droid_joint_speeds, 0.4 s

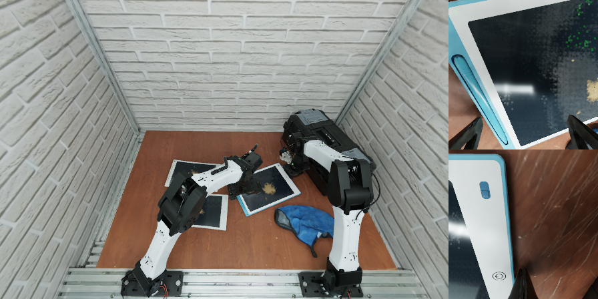R joints 6 128 99 -60 4 -17, 428 -269 14, 1 -7 -100, 39 -92 7, 0. L joints -43 127 100 -52 7 -56, 323 -37 31, 4 -22 -97, 19 -96 23, 91. Camera -53 65 800, 64 0 -77, 1 -100 1

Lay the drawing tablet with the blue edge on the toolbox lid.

[0.00, 0.00, 0.00, 0.00, 0.00, 0.00, 1.00, 0.00, 0.00, 0.00, 0.01, 0.00, 0.00, 0.02]
